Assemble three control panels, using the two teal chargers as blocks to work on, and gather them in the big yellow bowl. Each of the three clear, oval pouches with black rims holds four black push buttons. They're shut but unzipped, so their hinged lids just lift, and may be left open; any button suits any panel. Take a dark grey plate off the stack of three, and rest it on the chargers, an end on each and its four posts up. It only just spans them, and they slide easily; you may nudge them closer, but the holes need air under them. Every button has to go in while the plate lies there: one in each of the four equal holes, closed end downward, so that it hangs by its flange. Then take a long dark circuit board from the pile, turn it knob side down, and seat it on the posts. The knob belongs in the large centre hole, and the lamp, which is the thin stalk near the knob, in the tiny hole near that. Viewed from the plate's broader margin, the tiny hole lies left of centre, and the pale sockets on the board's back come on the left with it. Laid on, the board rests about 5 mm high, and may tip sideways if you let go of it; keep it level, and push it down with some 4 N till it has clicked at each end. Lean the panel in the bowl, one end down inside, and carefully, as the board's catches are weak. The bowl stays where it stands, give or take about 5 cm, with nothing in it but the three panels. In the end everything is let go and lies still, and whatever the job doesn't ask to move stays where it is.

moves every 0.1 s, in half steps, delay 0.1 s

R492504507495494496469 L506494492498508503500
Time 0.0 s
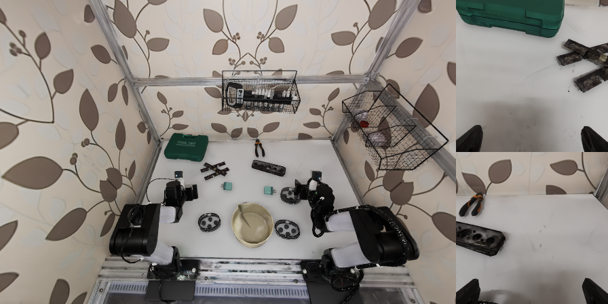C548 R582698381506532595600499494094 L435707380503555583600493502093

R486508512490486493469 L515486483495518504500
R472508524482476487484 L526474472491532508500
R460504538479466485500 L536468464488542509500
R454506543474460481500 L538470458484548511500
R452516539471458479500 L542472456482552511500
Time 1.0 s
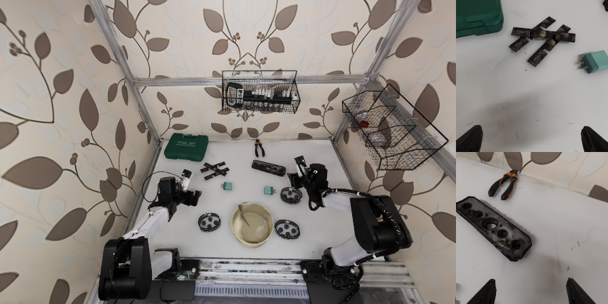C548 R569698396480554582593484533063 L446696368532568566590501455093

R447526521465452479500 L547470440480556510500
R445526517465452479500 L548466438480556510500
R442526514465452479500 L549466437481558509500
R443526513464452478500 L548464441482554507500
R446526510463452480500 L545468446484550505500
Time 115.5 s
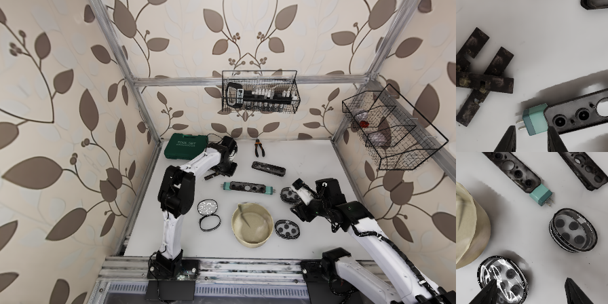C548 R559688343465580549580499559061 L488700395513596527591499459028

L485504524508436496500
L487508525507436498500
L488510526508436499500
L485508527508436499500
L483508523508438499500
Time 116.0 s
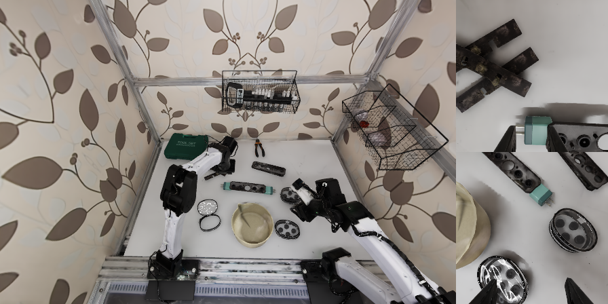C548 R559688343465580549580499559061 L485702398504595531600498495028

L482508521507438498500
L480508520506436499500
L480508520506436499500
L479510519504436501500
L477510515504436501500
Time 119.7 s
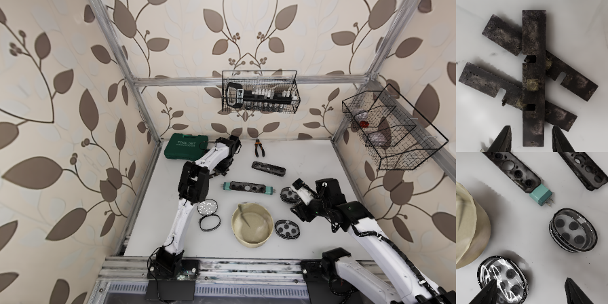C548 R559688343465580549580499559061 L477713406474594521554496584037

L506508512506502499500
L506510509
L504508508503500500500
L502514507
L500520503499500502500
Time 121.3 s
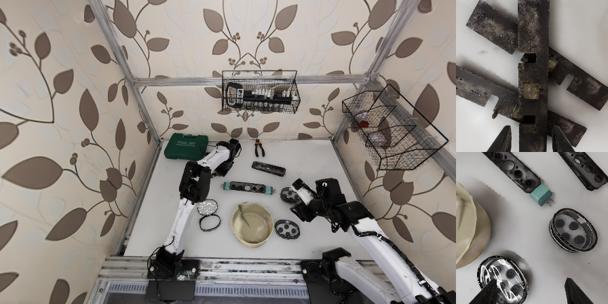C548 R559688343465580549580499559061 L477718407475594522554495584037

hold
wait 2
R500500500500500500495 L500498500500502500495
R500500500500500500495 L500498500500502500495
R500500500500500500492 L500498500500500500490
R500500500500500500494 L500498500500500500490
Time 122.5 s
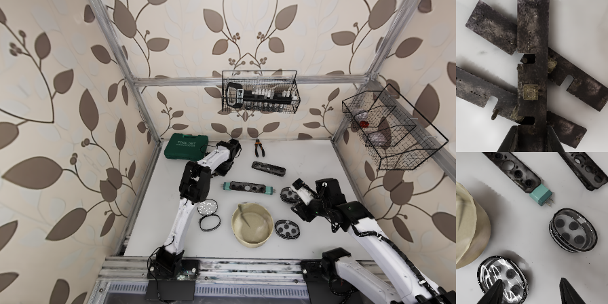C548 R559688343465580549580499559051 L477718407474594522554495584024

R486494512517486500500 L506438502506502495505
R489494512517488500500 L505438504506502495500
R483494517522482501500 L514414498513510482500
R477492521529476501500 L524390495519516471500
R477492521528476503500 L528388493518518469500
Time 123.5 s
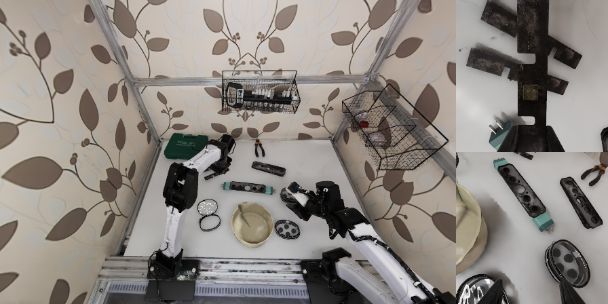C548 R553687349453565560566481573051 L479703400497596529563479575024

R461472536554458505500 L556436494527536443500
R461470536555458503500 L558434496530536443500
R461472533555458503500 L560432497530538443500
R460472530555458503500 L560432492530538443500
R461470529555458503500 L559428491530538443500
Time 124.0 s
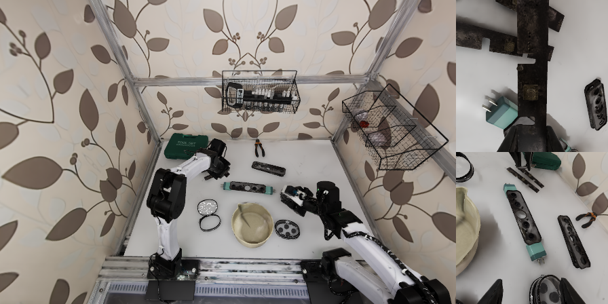C548 R548686355438548562549461578051 L484700394528590534566456561024

R463466530558458503500 L557426490531538441500
R463466527559458504500 L557422487531540441500
R462470524558458503500 L558420486532540439500
R465470521558458503500 L557418483534540441500
R466468519558458503500 L556416482534540441500
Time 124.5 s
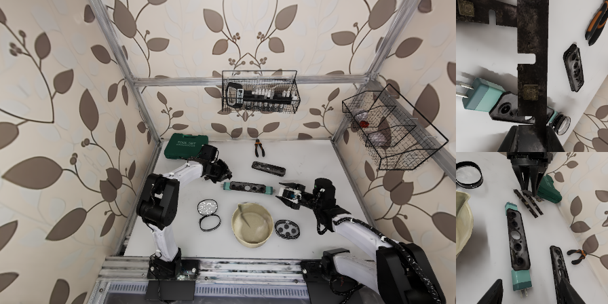C548 R541685361422529555529439574051 L491697388560573532559433545024

R467468518559458504500 L554414478534540441500
R466466519559458504500 L551410478535540439500
R466462522559458504500 L549408474535540439500
R468456523561458505500 L547404473537542440500
R467460521561458505500 L545402469538542438500
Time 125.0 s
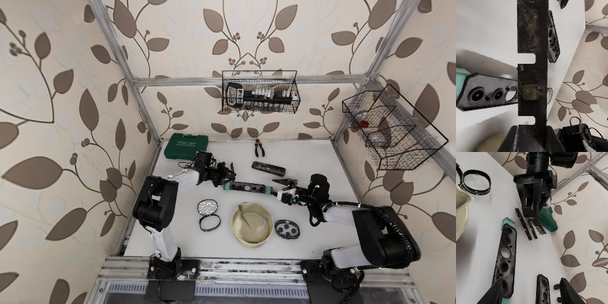C548 R535684365411516543516423562051 L496694384581553525545416532024

R468468516556458504500 L545404466537542440500
R469474515555460503500 L542410459534542441500
R469478512553460502500 L539418457533542442500
R470484510553460502500 L536426454530544443500
R472488511549460501500 L533434452529542447500
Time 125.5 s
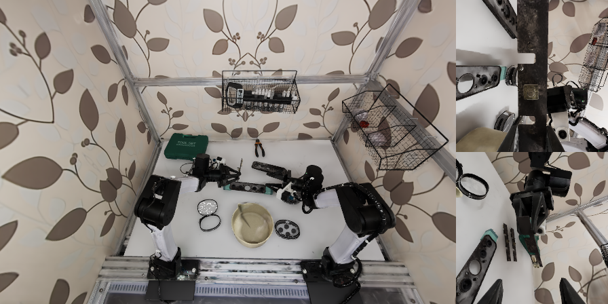C548 R529680371403503524506407537051 L503686379596523515521403515024

R472492511546460502500 L528434451528540451500
R467494511546460502500 L519440457526530465500
R464500511543462502500 L513444462525524476500
R473506503530472500500 L507450468521518485500
R474508501520480500500 L504462471517516490500
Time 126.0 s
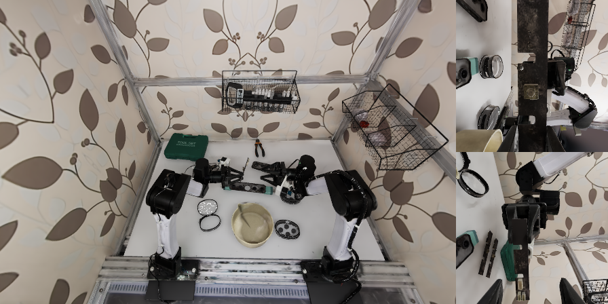C548 R524677376400498502502400509051 L506682377600503505502400508024

R476508499510486500500 L505472474515514493500
R474512505504488498500 L503476475514512495500
R475514507501492498500 L505476476514512495500
R478514506498494499500 L504478478512510494500
R480516507498494499500 L502482484511508496500
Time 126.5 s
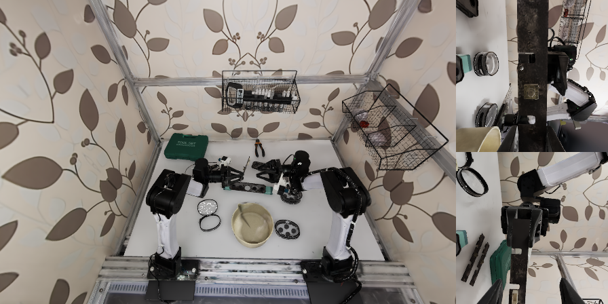C548 R519675377400498494502400498051 L507680374600500500500400504024

R480516507498494499500 L500486490507504498500
R480514510 L500490497
R486514505 L500494500
R490516503494496498500 L499494502
R494516501494498498500 L499496502
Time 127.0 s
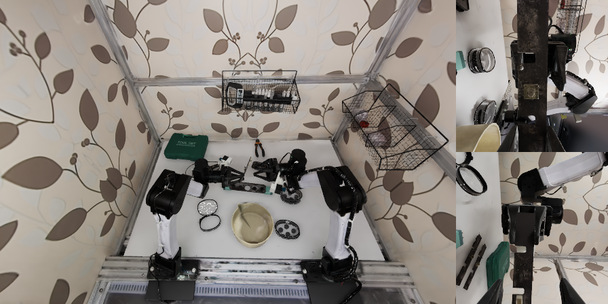C548 R517676378400498492503400496051 L507678373600499498499400501024

R494516501494498498500
R494516501494498498500
R494516501494498498500
R494514501494498498500
R497508500
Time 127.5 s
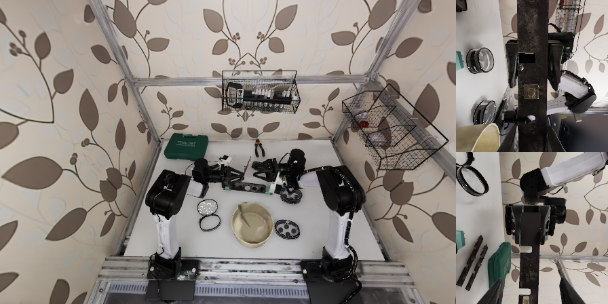C548 R516677379400498491502400497051 L507678373600499498499400501024

hold
hold
hold
hold
R484498505
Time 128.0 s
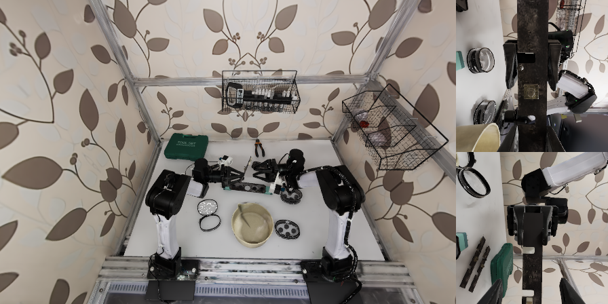C548 R516678379400499491501400499051 L507678373600499498499400501024

R473498510499502502500
R472498511
R474498511499506502500
R478494516499508502500
R480492517500508503500
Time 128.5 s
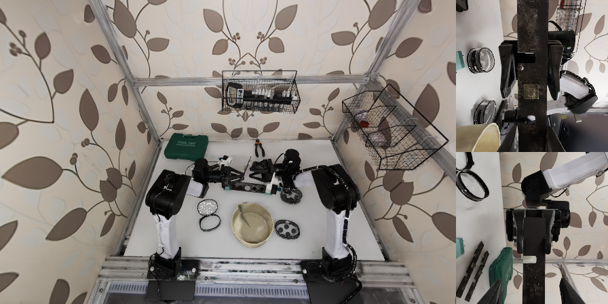C548 R511678378401498488502400499050 L507678373600499498499400501024

R480494517499508502500
R481496516499508502500
R484496515499508502500
R484496515499508502500
R488496513499508502500
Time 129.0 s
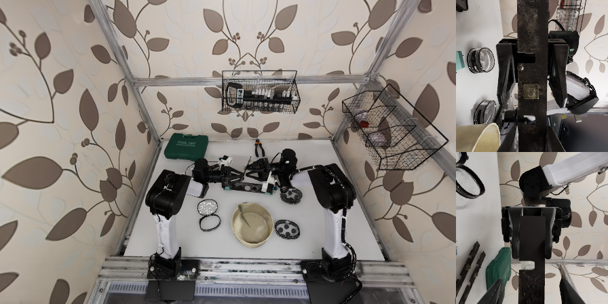C548 R508678380401498489502400499050 L507678373600499498499400501024

R493496512500506500500
R496496512500506500500
R499496512500506500500
R500498510500506500500
R501500508500506500500
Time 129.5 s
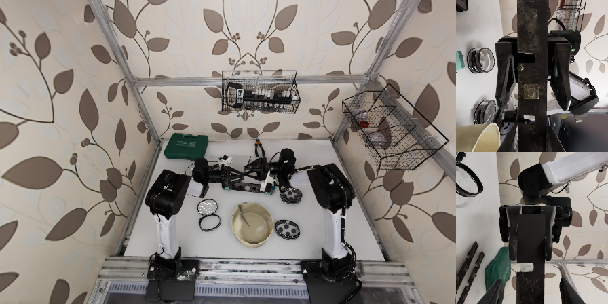C548 R506677380401498489502400499050 L507678373600499498499400501024

R500500507
R501500506
hold
hold
hold
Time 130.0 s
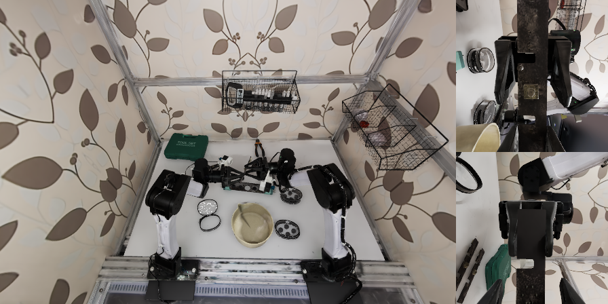C548 R506677382400498492502400499050 L507678373600499498499400501024

hold
R501500498500500500494
R501500498500500500494
R501500498500500500487
R501500498500500500487
R501500498500500500487
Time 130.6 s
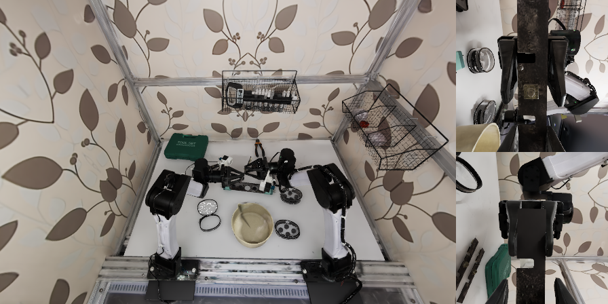C548 R506677382400498492502400499037 L507678373600499498499400501024

R501500498500500500487
R501500498500500500487
R501498498500500500489
R501498498500500500494
R501498498500500500494
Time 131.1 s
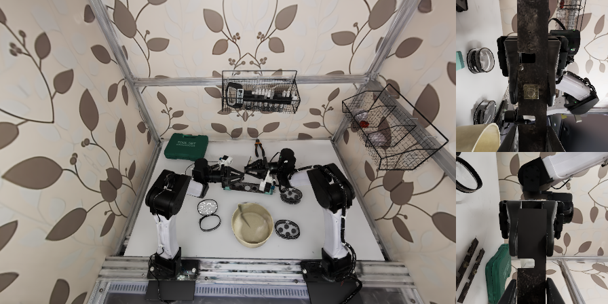C548 R506677382400498492502400499025 L507678373600499498499400501024

R501500498500500500494
R500500497500500500504
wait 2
L502500501500500500540
L502500501500500500540
R500496500 L502500501500500500524
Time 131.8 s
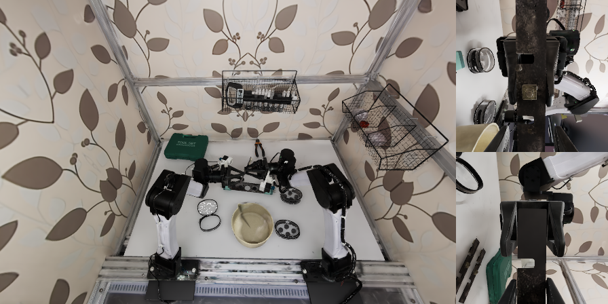C548 R506678381400498492502400499025 L507678373600499498499400501052

R500494503 L500498500
R500494503 L500500500
R499494502 L500500500
R499494502
R499494502 L477500511
R499494502 L453502520503500502500
R500496503494504498500 L434508526512500507500
R501498506489510494500 L424510529523502512500
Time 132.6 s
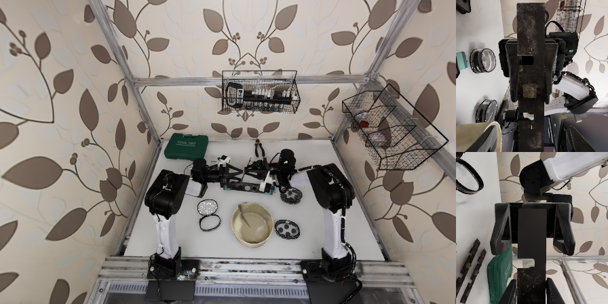C548 R506678381400498492502400500025 L503679374600500499500400501064

R501504506478516489500 L436510520534506518500
R502512501470522483500 L450512510539510521500
R501524498463526480500 L460524500539510524500
R500536497458528476500 L462536494537510524500
R498542499453528476500 L460540490538508526500
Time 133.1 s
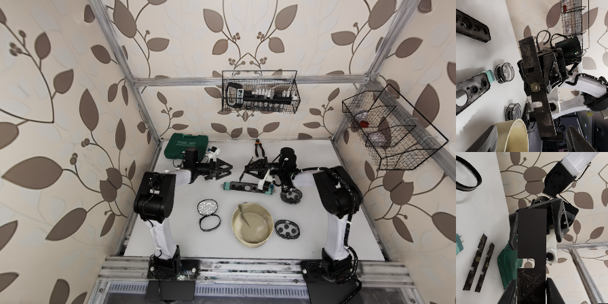C548 R507677382400505503496401513025 L492678382599511501511404476064

R501546498453528476500 L460538493540506527500
R504546498452528474500 L462538497541506528500
R505546496451530476500 L462536502541506528500
R504544495451530476500 L461534506544506528500
R504542495451530476500 L460534508543506526500
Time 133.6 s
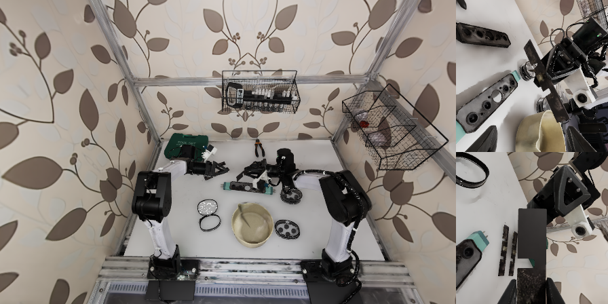C548 R507683384404522518486408538025 L486681383596527504525418449064

R505542494449530478500 L461534509543510526500
R505538496449530478500 L461528509543516526500
R504530498452530477500 L462526512543522526500
R503524500454530478500 L461534509538526526500
R503520500455530480500 L460544503531530525500
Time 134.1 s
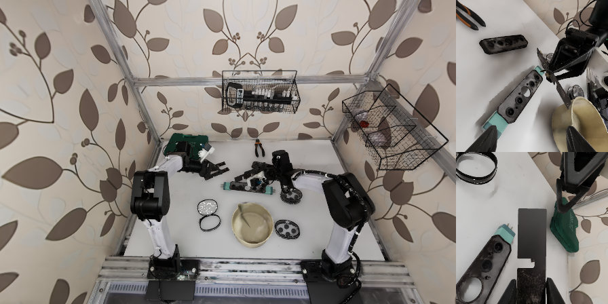C548 R508690383413542525483426564025 L479683387591540508532443424064

R505522496455530480500 L461546496527532525500
R505524496455532480500 L459540495523536522500
R505526494454532478500 L460536493522540521500
R505526494454532478500 L462536492522542521500
R505530494454530478500 L462538487519542521500
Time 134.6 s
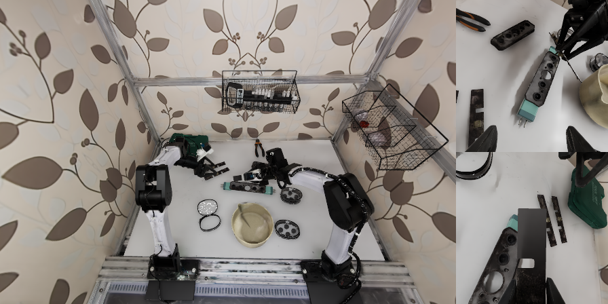C548 R509693383425560528487445583025 L472686391585553503522470407064

R506540492452532477500 L462538484516542522500
R507552490448532476500 L461536486516540522500
R508558486446532475500 L461536486516540522500
R509556484446532475500 L461536486515540521500
R508556486448530476500 L464534488513538519500
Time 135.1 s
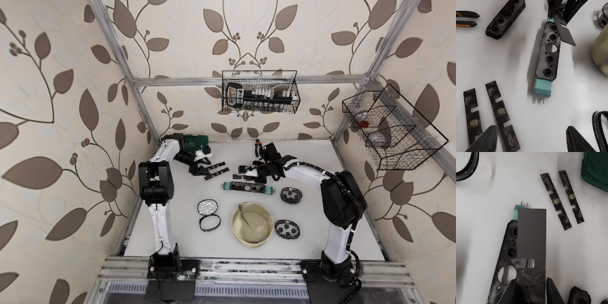C548 R510696384440577524499470595025 L465690394574567496499495400064

R506558485448530476500 L467534488510534517500
R505560484457524481500 L476530482499522512500
R504560481468518486500 L484526481491512506500
R504554481476510489500 L491522481486506502500
R499546487482508494500 L493520482484502498500
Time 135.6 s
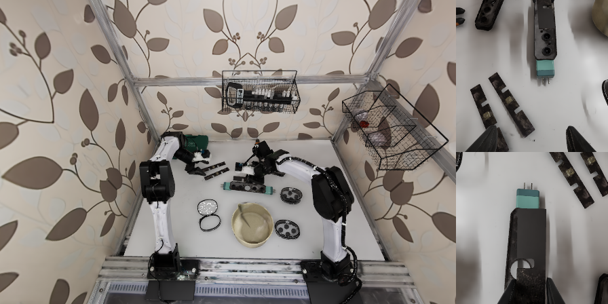C548 R511702383450585516510488599025 L461691395567574493485505401064

R497544490485506494500 L496520482482500497500
R495542494486504495500 L497520483482498497500
R492540494488504496500 L498516486485498497500
R491534496490504497500 L500506490490498497500
R491528496491502498500 L502498494
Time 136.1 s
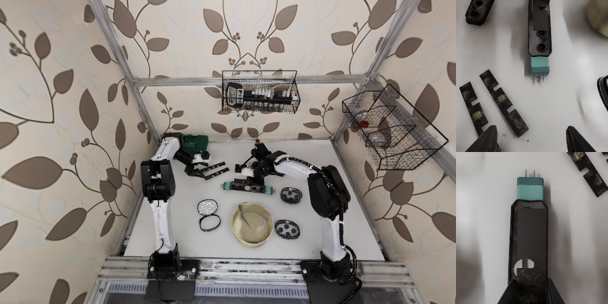C548 R512706382454588513513492599025 L461694393567574489484499401064

R491522496493502500500 L504494498
R492522497493500500500 L503496500
R491520496493500500500 L503498502
R491520496493500500500 L503498502
R494518495494500501500 L503498502
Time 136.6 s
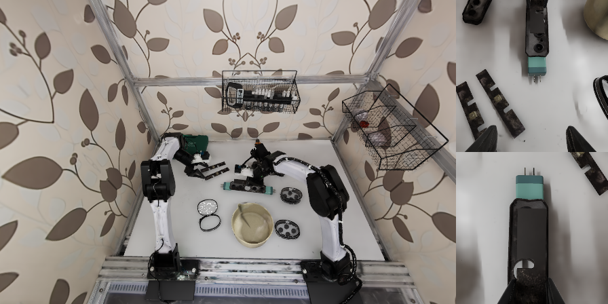C548 R511708382455588512514493599025 L460694393567573488484498401064

R496512495
R498504496
R498502496
R498502496
R497502498
R498502496
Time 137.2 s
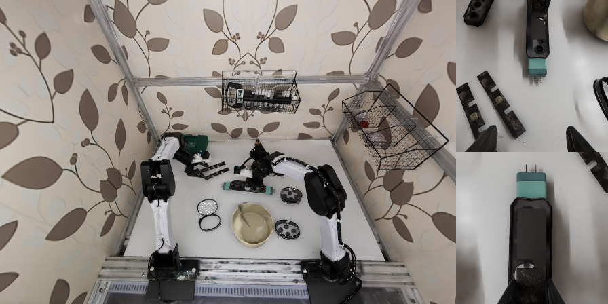C548 R511709382455589511514495599025 L461694393568573488485498401064

hold
hold
hold
hold
hold
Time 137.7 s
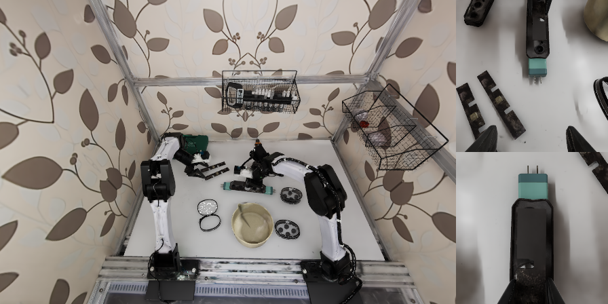C548 R511710381454588510514496599025 L461694393568573488485498401064

hold
R500504500
R500510500498500499500
R499514502
R497518500497500498500
R498522499495500496500
R498522499495500496500
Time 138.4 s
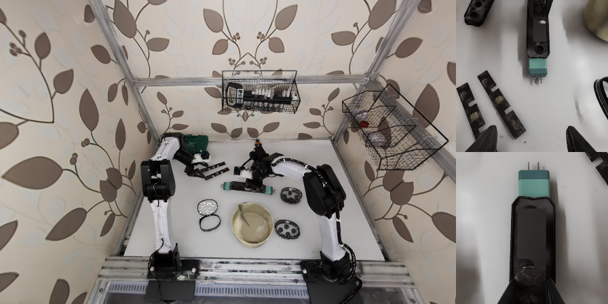C548 R511712381455589509514497599025 L461694393568573488485498401064

R501520498495500496500
R505518496496500495500
R508522493495500494500
R510530490492500491500
R513538485490500490500
R518546479487500488500
R523556475483500485500
R528564469483500483500
R532574464480500480500
R538582458478500479500
R542592454475502477500
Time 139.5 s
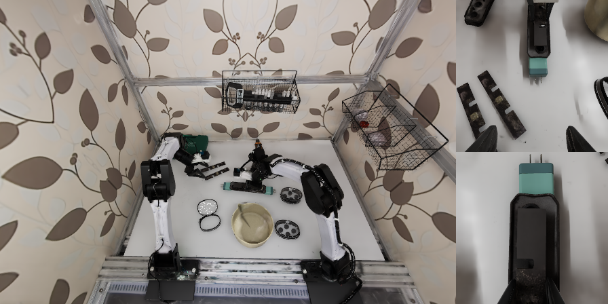C548 R511714381455589508514498599025 L461694393568573488485498401064

R546600447473502473500
R545590449473502473500
R545588449475502474500
R539576457477500478500
R533564465480500480500
R526552472485500484500
R520540480487500488500
R517528487490500490500
R509516494495500494500
R503506502498500496500
R498494509501500498500
R498496509
R500496507
R500498507
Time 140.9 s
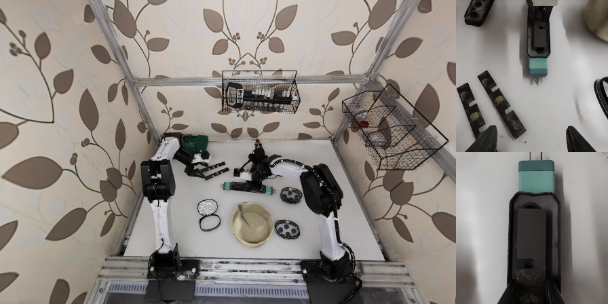C548 R511715381455589508514498599025 L461694393568573488485498401064

R500498507
R500498507
R501498506
R501498506
R502498504
